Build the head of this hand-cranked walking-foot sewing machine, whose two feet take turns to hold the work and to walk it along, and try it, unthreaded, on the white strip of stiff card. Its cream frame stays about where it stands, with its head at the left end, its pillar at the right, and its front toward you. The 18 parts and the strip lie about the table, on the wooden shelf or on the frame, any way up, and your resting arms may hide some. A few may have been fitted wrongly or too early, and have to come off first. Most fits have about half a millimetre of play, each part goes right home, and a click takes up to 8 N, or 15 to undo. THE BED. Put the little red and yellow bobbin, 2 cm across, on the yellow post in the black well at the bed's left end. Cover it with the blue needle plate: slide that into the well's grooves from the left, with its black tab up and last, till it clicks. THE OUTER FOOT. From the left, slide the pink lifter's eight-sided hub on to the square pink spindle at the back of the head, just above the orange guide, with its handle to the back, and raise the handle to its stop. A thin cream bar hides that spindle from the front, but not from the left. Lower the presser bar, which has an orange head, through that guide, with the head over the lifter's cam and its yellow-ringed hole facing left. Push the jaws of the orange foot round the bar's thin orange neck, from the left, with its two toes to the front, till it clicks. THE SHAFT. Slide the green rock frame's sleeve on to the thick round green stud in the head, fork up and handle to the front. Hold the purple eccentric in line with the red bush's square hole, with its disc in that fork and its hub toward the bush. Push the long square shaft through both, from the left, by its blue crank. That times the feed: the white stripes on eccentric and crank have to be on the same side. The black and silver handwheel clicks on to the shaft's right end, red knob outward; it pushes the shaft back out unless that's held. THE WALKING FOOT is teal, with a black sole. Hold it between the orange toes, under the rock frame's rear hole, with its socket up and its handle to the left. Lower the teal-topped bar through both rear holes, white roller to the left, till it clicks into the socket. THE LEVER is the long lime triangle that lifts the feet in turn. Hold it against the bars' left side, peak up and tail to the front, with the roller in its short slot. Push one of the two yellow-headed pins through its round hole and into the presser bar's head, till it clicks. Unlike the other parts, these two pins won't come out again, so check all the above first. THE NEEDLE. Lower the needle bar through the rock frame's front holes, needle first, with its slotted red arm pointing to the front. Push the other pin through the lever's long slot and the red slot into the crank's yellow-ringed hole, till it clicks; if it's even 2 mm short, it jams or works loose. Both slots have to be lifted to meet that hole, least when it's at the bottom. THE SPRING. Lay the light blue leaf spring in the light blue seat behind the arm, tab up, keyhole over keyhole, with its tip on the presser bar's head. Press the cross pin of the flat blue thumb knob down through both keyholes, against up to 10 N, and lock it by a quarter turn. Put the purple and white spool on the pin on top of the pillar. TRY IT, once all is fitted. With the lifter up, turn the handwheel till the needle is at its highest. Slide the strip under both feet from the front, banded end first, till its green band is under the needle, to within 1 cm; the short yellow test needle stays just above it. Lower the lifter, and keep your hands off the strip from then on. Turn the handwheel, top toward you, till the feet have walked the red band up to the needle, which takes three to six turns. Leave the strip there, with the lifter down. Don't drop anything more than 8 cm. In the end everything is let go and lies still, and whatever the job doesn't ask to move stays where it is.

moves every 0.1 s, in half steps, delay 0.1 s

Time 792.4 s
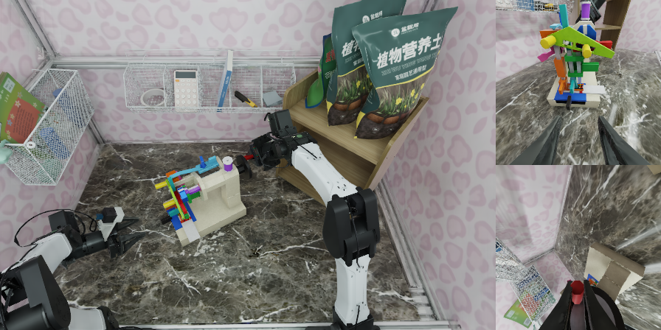C550 R499674402446569548539571442016 L424685348578532554558499418050

R495438497508500511500
R499444492506500509500
R504448489503502508500
R502450489505500507500
